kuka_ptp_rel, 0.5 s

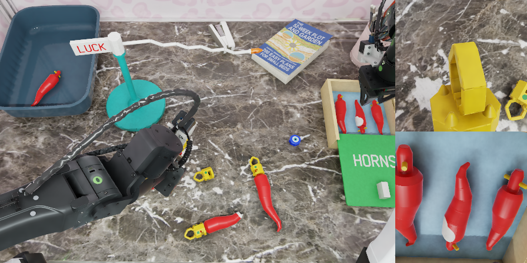R joints -13 127 115 -81 6 -18, 409 -407 93, -8 -8 -99, 12 -99 7, 35. L joints -53 75 46 -21 -17 -8, 247 57 121, 58 -31 -75, -58 -80 -12, 28. Camera -2 3 716, 46 1 -89, 1 -100 0

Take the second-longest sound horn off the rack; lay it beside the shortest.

R: GRIP(34.6)
L: PTP_REL {A1 16.89, A2 -0.15, A3 2.59, A4 -15.51, A5 16.76, A6 6.34}
L: GRIP(0.0)
